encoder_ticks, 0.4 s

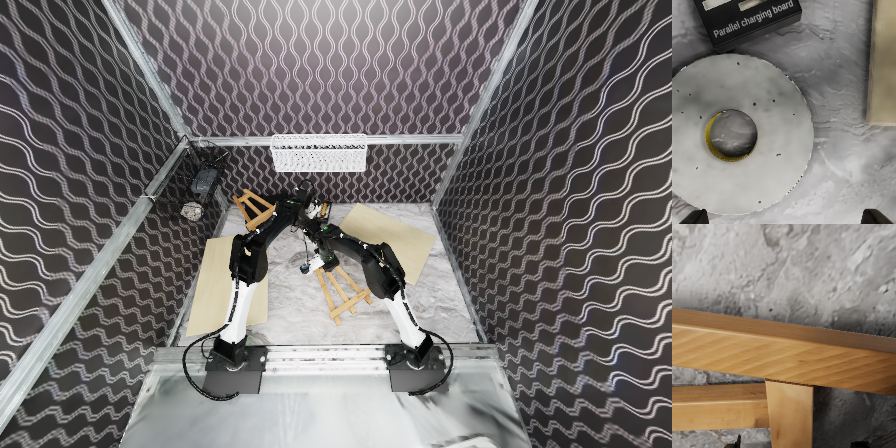R joints 43 131 108 -63 2 -79, 344 3 49, 8 3 -100, 86 51 8, 47. L joints -23 136 123 -53 4 7, 514 78 95, 35 -21 -92, -51 -86 0, 71. Camera -128 -37 911, 63 0 -78, -1 -100 0
2534,3537,3278,1331,2074,1152,47,1789,3599,3450,1444,2088,2126,71

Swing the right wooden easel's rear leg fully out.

2537,3552,3250,1369,2066,1144,48,1789,3599,3450,1444,2088,2126,72
